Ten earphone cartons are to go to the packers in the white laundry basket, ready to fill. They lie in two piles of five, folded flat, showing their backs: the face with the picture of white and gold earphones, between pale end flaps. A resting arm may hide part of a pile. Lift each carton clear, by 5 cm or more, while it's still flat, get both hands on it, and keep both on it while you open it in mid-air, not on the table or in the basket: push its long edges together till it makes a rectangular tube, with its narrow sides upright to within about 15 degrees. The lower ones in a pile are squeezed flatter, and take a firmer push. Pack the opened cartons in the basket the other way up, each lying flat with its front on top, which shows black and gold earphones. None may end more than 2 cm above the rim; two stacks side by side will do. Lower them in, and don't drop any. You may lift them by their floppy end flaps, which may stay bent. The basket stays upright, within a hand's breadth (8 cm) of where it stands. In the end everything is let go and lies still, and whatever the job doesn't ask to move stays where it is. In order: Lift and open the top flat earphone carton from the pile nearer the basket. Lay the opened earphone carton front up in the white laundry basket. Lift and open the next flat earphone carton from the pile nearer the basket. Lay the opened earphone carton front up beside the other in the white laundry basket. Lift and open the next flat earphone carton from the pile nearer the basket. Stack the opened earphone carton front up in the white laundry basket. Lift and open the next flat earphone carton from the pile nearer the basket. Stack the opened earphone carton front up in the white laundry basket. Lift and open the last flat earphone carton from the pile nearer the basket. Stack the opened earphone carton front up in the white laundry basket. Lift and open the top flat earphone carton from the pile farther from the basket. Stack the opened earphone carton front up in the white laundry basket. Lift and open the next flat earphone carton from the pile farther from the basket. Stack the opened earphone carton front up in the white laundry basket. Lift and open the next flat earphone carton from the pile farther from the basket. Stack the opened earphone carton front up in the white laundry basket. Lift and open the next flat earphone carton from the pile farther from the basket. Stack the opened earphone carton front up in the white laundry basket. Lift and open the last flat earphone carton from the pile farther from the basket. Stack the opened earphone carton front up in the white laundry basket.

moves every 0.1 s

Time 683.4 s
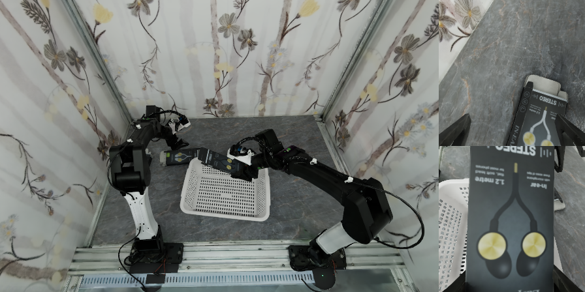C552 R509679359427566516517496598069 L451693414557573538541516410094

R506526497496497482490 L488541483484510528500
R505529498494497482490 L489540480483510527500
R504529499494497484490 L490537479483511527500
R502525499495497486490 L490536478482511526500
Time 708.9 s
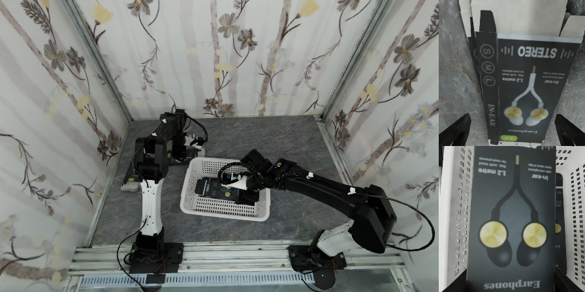C552 R511691337451587507512499599070 L446715405498600503510503401094

R501512500497499496490 L501504495497500498500
R501512500497499496490 L502501497
R500510499498499497490 L501500498
R501506499
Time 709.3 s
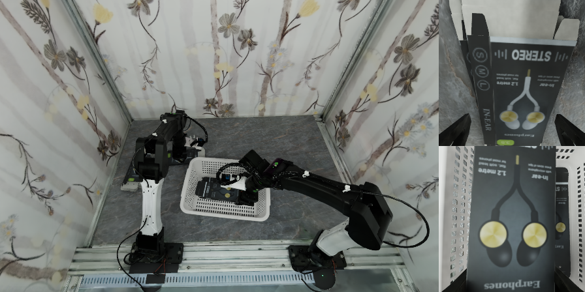C552 R511694337454589505512500599070 L447715404499600501510502400094

R500502499
hold
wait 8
R501515499 L500500500500503500500
R501528498 L500501499499506500500
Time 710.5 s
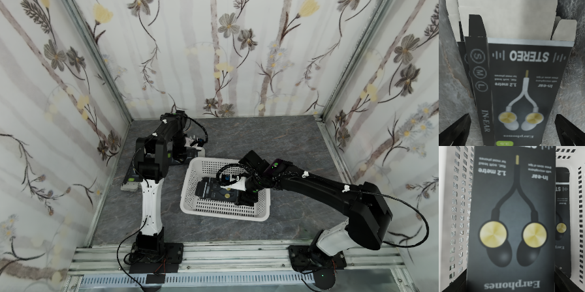C552 R512695336454589505511500599070 L447716404499600501508501400094

R501539498 L500507499499505500500
R498538500 L500511500499504500500
R495523504 L500511500
R493517506503501503490 L501508502
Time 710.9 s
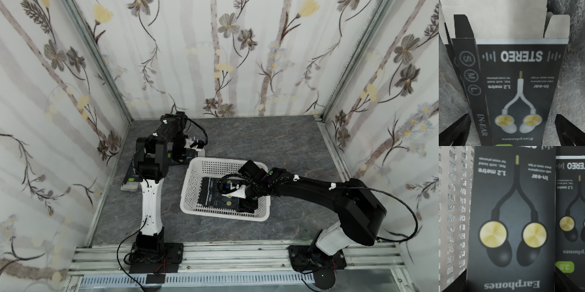C552 R513708335457590503511502599070 L447717403499600500505500400094

R494514507503501504490 L501507503
R496518504 L501506503
R498517503 L500506503
R497510503 L500505503
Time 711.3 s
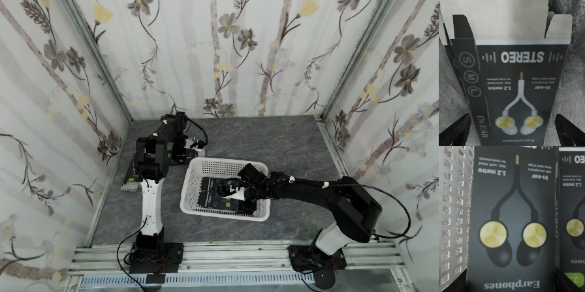C552 R512713335456590504511501599070 L447717403499600500504500400094

R497507504 L500505503
R497507503 L501503502
R499509502
R500509501
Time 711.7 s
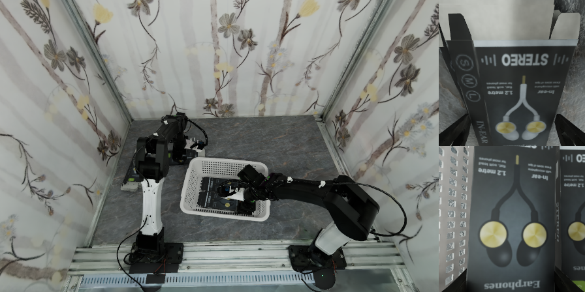C552 R512715336455589505511500599070 L447719404499600500504500400094

R500509501
R499509501
R500507501
R500504501
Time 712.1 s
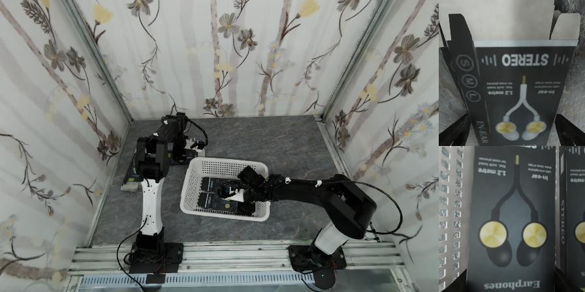C552 R512717336455589505511500599070 L447719404499600500504500400094

hold
hold
hold
hold
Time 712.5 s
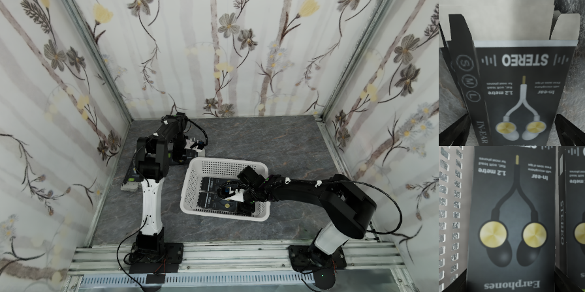C552 R511718336454589505511500599070 L447719404499600500504500400094

hold
hold
hold
hold
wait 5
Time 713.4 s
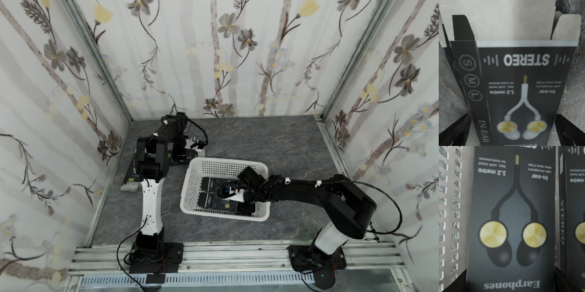C552 R511718336454589505511500599070 L447719404499600500504500400094

R500500499499500500514 L500499500500500500493
R500500499499500500510 L500499500500500500493
R500500499499500500507
hold
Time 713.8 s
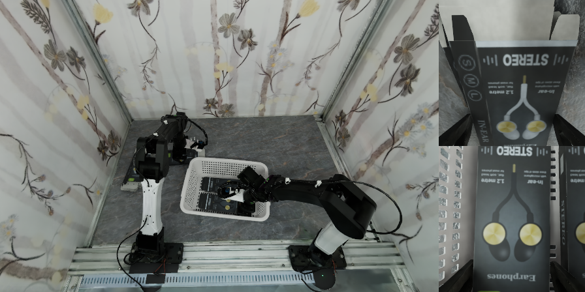C552 R511718336454589505511500599080 L447718404500600500504500400089

hold
hold
R500492500
R500483500
R499468501499499501500 L500491499500499499500
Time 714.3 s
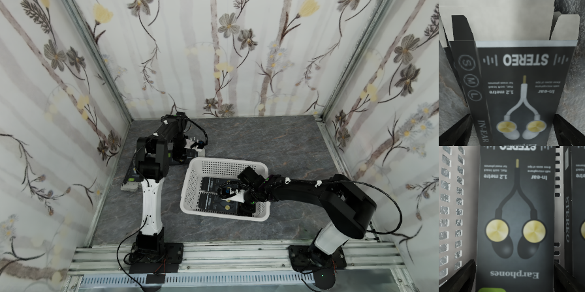C552 R512717335456590503511502599080 L447718404500600500504500400089

R497454503500499504500 L500482499500499498500
R495443507500500509500 L501477500500499493500
R497442509499500512500 L502476501500498488500
R499452508498500511500 L501480499499498487500
